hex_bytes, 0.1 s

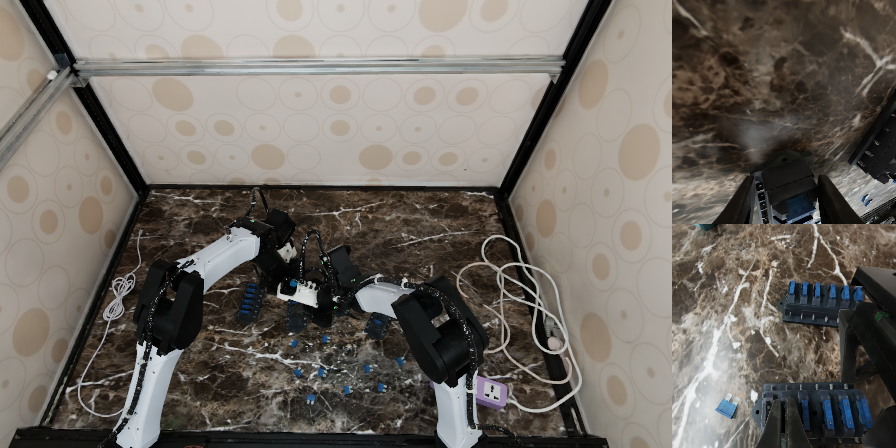R -104 874 417, -77 64 0, 2 1 100, 4. L -113 899 485, 37 92 -12, 93 -37 1, 44. Camera 929, -1 79 62, 100 1 0

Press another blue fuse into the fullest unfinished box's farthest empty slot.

8008008007F07FA804FFF803804801800800800982
